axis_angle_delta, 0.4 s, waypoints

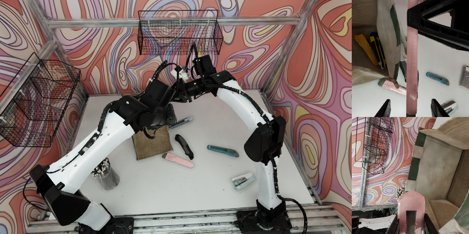R 410 56 306, -2 93 -38, 33 -35 -88, 27. L 312 59 297, 57 -26 -78, 3 -94 34, 48. Camera -110 46 827, 62 -3 -78, -5 -100 0

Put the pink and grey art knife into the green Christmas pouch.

right position: 0.0 0.0 0.0; rotation: 0.66 0.72 0.21 0.2; gripper: 1.6
left position: 2.4 -0.7 -1.8; rotation: -0.56 -0.42 -0.72 1.1; gripper: 4.9
